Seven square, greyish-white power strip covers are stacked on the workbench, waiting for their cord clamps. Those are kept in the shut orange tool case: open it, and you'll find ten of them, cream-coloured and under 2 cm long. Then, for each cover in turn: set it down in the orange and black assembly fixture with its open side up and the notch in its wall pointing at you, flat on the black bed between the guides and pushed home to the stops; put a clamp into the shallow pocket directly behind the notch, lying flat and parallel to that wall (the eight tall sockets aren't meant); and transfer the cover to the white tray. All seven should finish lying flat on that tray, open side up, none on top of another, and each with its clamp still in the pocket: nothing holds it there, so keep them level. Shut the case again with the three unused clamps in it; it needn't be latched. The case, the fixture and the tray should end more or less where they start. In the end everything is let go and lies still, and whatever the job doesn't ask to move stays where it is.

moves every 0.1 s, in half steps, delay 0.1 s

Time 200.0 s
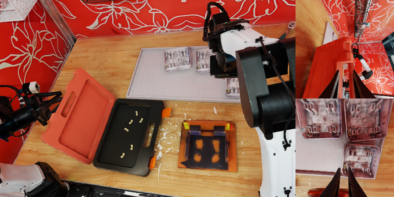C552 R529658378506596526599498488019 L398627359583513554518402495031

R602424398488422502500
R607458381484410499505
R609482370481402496505
R614496365478400494500
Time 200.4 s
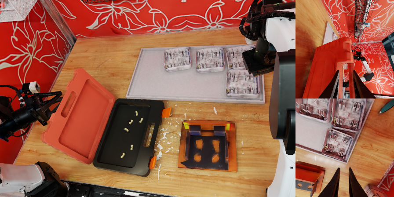C552 R550648365499598522598496518023 L398627359583513554518402495031

R616498365478398494500
R615496369481398496500
R613494372481400496500
R599496383483408497500
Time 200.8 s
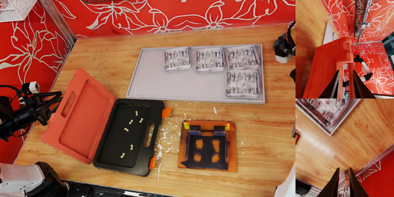C552 R575649346497599511583496556024 L398627359583513554518402495031

R590498397485416495500
R583500414487426494505
R583502422488434492505
R563502437491450496500
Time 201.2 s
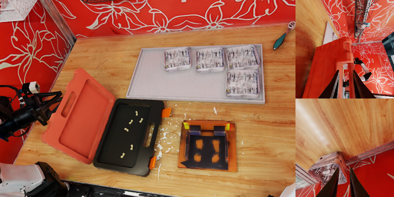C552 R593650331499600504559497581027 L398627359583513554518402495031

R545500448494464499500
R519496472496476501500
R504494489498486502500
R495494497498490502500
